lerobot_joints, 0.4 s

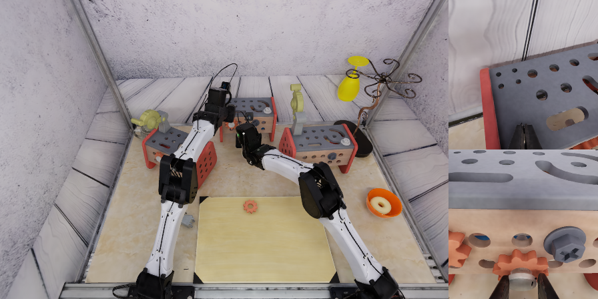R joints 36 151 124 -1 32 16, 613 19 92, 92 -1 -39, -2 -100 -1, 26. L joints -16 146 139 -24 0 0, 668 106 178, 83 -26 -50, -29 -96 0, 0. Camera -125 94 848, 65 2 -76, 1 -100 -2
{"right_j1.pos": 36.3, "right_j2.pos": 151.1, "right_j3.pos": 124.3, "right_j4.pos": -1.4, "right_j5.pos": 31.9, "right_j6.pos": 16.4, "right_grip.pos": 28, "left_j1.pos": -15.9, "left_j2.pos": 146.3, "left_j3.pos": 138.6, "left_j4.pos": -23.6, "left_j5.pos": 0.4, "left_j6.pos": -0.4, "left_grip.pos": 0}

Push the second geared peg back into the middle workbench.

{"right_j1.pos": 36.3, "right_j2.pos": 151.1, "right_j3.pos": 123.9, "right_j4.pos": -0.6, "right_j5.pos": 31.9, "right_j6.pos": 16.2, "right_grip.pos": 11, "left_j1.pos": -16.0, "left_j2.pos": 147.3, "left_j3.pos": 135.8, "left_j4.pos": -23.0, "left_j5.pos": -0.1, "left_j6.pos": -0.7, "left_grip.pos": 0}
